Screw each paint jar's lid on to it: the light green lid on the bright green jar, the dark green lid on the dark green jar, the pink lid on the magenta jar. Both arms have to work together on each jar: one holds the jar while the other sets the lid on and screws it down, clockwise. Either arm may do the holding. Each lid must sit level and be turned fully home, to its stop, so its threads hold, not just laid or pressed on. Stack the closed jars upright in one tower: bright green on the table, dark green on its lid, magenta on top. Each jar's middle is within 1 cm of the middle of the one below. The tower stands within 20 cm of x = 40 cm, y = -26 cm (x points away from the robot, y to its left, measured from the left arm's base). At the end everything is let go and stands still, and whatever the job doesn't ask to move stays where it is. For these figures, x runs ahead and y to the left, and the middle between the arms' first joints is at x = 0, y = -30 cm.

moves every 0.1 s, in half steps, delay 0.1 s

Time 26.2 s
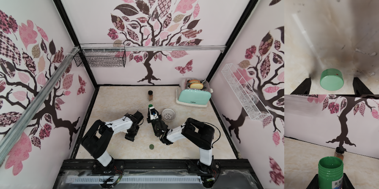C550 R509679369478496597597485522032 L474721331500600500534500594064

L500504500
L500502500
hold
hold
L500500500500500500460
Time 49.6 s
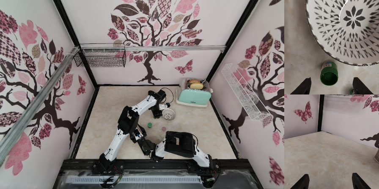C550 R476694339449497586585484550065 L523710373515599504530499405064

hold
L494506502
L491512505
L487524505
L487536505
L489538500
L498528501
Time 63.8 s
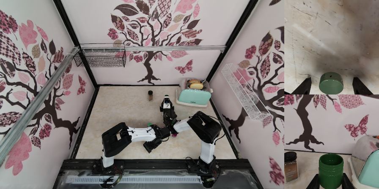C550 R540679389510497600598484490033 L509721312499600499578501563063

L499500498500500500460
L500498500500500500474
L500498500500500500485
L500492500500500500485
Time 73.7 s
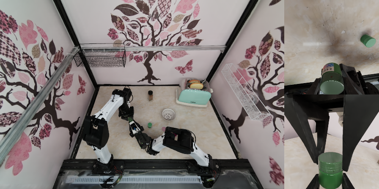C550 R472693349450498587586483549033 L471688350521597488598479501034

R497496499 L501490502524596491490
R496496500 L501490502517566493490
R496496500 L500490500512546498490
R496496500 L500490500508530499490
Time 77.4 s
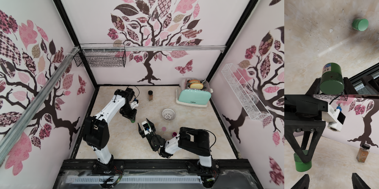C550 R500682347460497592591484539064 L477688350519598490590479461034

R664472557499542498500 L564534537501424525490
R662472553499546496500 L570536537503416529490
R662472553496552495500 L581538531503420529490
R663480550494554490500 L589540524504424526490
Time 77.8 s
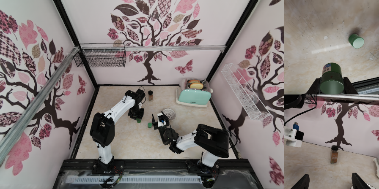C550 R522673356479493597597489520064 L488691352512599494598487488034

R661484551490556487500 L582544518504434522490
R661490549488556485500 L575548512504444520490
R641496544485550484500 L554546513503456518490
R622504538483544485500 L540546515504466516490
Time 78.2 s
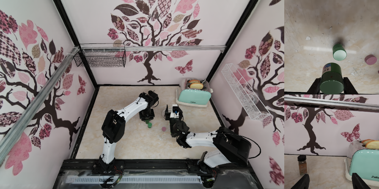C550 R548663365508491599599492492064 L503697352506600496599495516034

R586512529483534485500 L517538515505476513490
R560512522486526486500 L503530514504484511490
R533516513487516490500 L496522517506492510490
R518518508490510491500 L494520513504496511490
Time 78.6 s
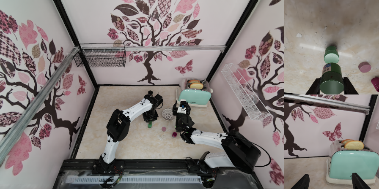C550 R561661369524494597596488476064 L507700352504600497596497527034

R510516505491506493500 L494520511502498512490
R510514503493506494500 L493520509502500510490
R508512503494506496500 L493520509502500510490
R508512503494506496500 L493520509502500510490
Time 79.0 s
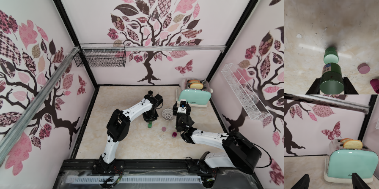C550 R562661370524495597596486475064 L507700352503600498596497528034

R506512504496506495500 L495518508501500508490
R505510502497504497500 L498510505502500506490
R503510501 L500500504
R501508502 L501494504
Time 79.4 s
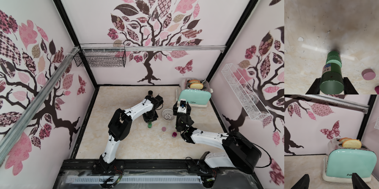C550 R563662370526496597595485474064 L506703353499600498596502528034

R499508503 L501494502
R498504501
hold
hold
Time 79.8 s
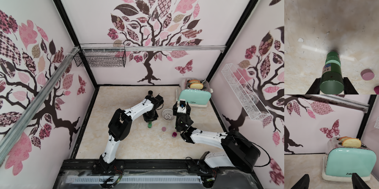C550 R563663370526497596595484473064 L506703354499600499596501528034

hold
L500502496
L503504492
L505508492
L506514489
L502520489
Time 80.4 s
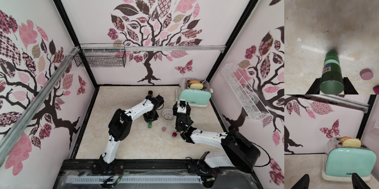C550 R563663370526497596595484473064 L507703353500600499596501528034

L498524490
L497520493
L499514496
L499510496
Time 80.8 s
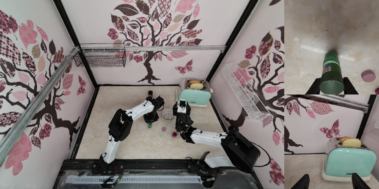C550 R563663370526497596595484473064 L508705353499600499596501528034

L498510494
L495510493
L495510493
L496506495
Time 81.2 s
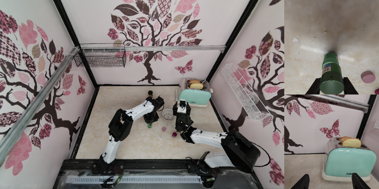C550 R563663370526497596595484473064 L508706353499600499596501528034

hold
hold
hold
L501500497498500501531
L501498497498500501531
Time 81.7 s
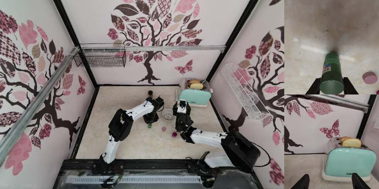C550 R563663370526497596595484473064 L507707352499600499596501528038

L499498498500500500522
hold
R501502497497500499500 L499492498
R500506496494498500500 L499486498
R498512490487496499500 L499470498
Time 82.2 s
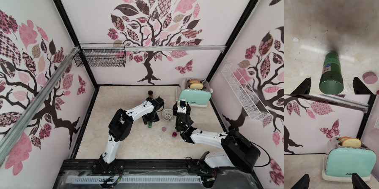C550 R563663370526497596595484473064 L507707352499600499596501528064

R497520486480494497500 L500456500
R495532482471490496500 L503440501
R489544478464488497500 L500432500
R486556475459486494500 L496440495
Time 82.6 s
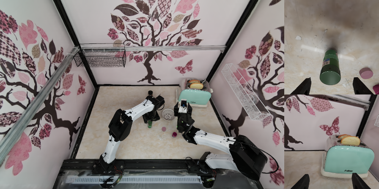C550 R564663368525503597595482476064 L508702353500600499596501528064

R484562474455484494500 L493450494
R485568472452484493500 L493468492
R488568470452484493500 L493476494
R489568466452484493500 L494484496
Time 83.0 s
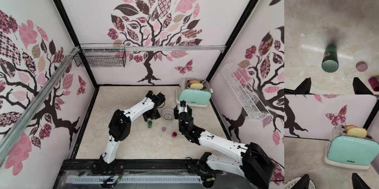C550 R562667365519519596596478486064 L508696353499600499596501528064

R491568465452484493500 L497486499
R490568459448484492500 L500486500
R488570453442482495500 L500486500
R489578444433480494500 L501488502
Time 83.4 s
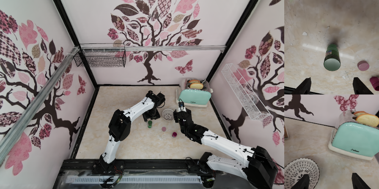C550 R561674361513538591596473498064 L507695352499600498596502528064

R490588435424476493500 L500492500
R491602422413474491500 L500494500
R492614413403472488500 L500494500
R491626400391468484500 L500494500
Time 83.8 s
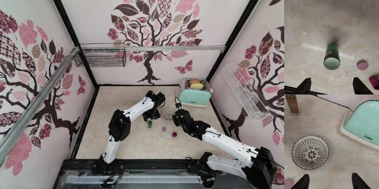C550 R557681354503565576595474518064 L507695352499600498596502528064

R491630388383464485500 L501496502
R492622385384464487500 L501496502
R493610383388464488500
R496582396408470491500
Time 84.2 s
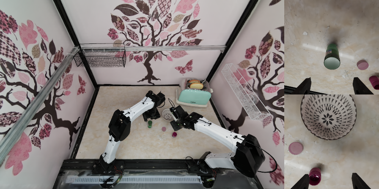C550 R555698344500594535589484543064 L507695352499600498596502528064

R499558410427476494500
R504530434454484497500
R506514450469492497500
R509508462479496495500
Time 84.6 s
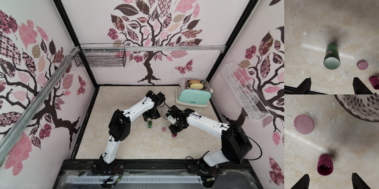C550 R553706336500600507584496555064 L508694352499600498596502528064

R511508468481498496500
R513508472483498496500
R513508472483498494500
R512508476487498494500
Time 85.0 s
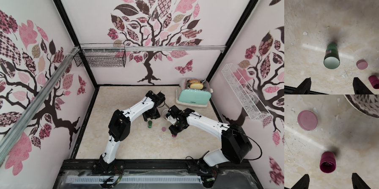C550 R553706334499600504583499556064 L508694352499600499596501528064

R508506482490500495500
R505502490
R504502494
hold
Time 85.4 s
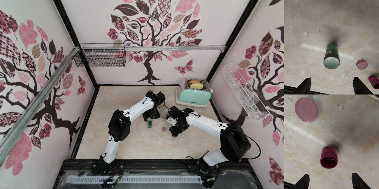C550 R555707332501600499583500556064 L508694352499600499596501528064

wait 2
R497506503
R495512504
R492524507
R487534510
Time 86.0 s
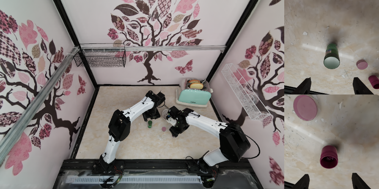C550 R555708332502600497583500556064 L508694352499600499596501528064

R488540509
R493544503
R496536500
R497528499
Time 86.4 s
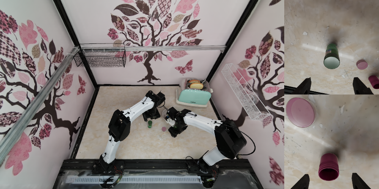C550 R554713333502600497583500556064 L508694352499600499596501528064

R496518501
R496512501
R497510499
R499510496
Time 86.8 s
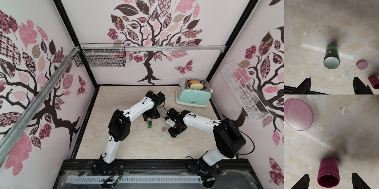C550 R554714333501600498583500556064 L508694352499600499596501528064

R499508496
R500508496
R500508496
R499506496
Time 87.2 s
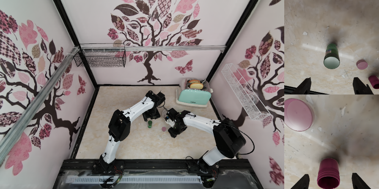C550 R554715333501600498583500556064 L508694352499600499596501528064

hold
hold
hold
hold
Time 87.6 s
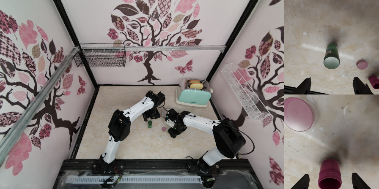C550 R553716333501600499583500556064 L508694352499600499596501528064

hold
R502500499500500500460
R502498499500500500460
R502498499500500500477
R501498502500500500494
